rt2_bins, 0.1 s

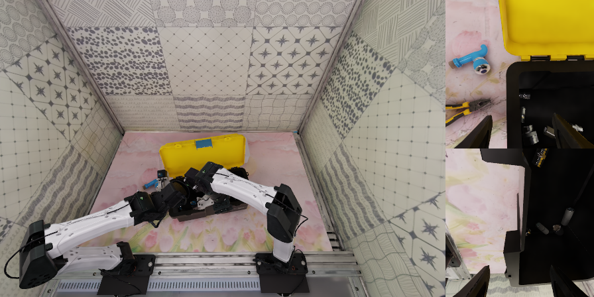R 199 -85 153, 14 -29 -95, 98 20 9, 66. L 236 145 153, 69 4 -72, 13 -99 7, 67. Camera -120 -70 884, 63 -1 -77, -1 -100 0

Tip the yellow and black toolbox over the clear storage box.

0 128 128 128 128 128 128 71 128 128 128 128 128 128 69
